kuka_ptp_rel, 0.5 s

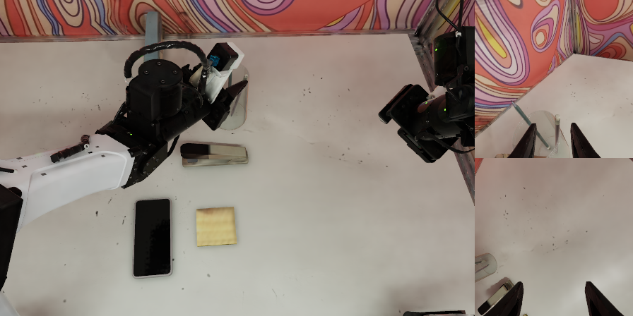R joints 0 82 73 -56 1 45, 339 -308 181, 42 -1 -91, -65 -70 -29, 64. L joints -34 106 63 31 10 15, 438 -23 196, 70 -68 -22, -71 -67 -21, 34. Camera 0 5 723, 47 -5 -88, -3 -100 4

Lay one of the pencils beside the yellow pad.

R: GRIP(64.2)
L: PTP_REL {A1 -0.54, A2 5.65, A3 3.83, A4 0.90, A5 -0.11, A6 -0.39}
L: GRIP(33.6)
